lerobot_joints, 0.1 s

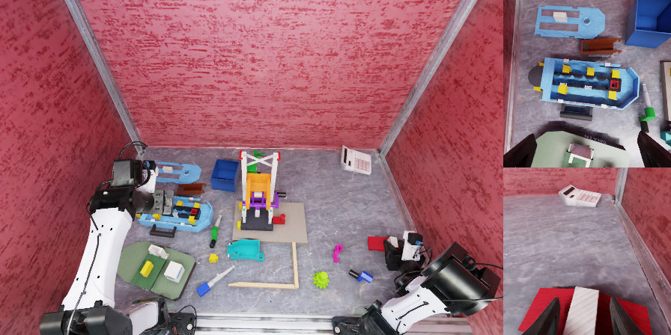R joints -56 97 8 57 -51 -25, 257 -455 51, 94 0 -35, 0 -100 -1, 48. L joints 8 69 69 -57 4 6, 298 334 229, 53 0 -85, 1 -100 0, 97. Camera -122 37 898, 65 1 -76, 2 -100 1
{"right_j1.pos": -56.1, "right_j2.pos": 96.8, "right_j3.pos": 8.1, "right_j4.pos": 56.5, "right_j5.pos": -51.4, "right_j6.pos": -25.1, "right_grip.pos": 49, "left_j1.pos": 7.6, "left_j2.pos": 69.3, "left_j3.pos": 68.5, "left_j4.pos": -57.5, "left_j5.pos": 4.0, "left_j6.pos": 6.4, "left_grip.pos": 100}

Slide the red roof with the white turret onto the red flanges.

{"right_j1.pos": -56.1, "right_j2.pos": 96.8, "right_j3.pos": 8.1, "right_j4.pos": 56.5, "right_j5.pos": -51.4, "right_j6.pos": -25.1, "right_grip.pos": 46, "left_j1.pos": 7.6, "left_j2.pos": 69.3, "left_j3.pos": 68.5, "left_j4.pos": -57.5, "left_j5.pos": 4.0, "left_j6.pos": 6.4, "left_grip.pos": 100}
